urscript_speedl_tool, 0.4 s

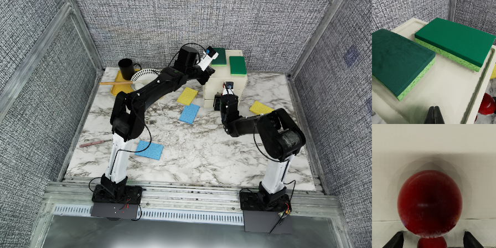R 185 770 659, 4 27 96, 100 2 -5, 60. L 118 662 705, 76 41 50, 54 3 -84, 0. Camera 900, 0 84 54, 100 0 0

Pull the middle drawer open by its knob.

speedl(in_tool([-0.001, 0.003, 0.001, 0.00, -0.01, 0.00]), a=5) # right
rq_move(91) # right
speedl(in_tool([0.000, 0.000, 0.000, -0.01, 0.01, 0.00]), a=5) # left
rq_move(255) # left
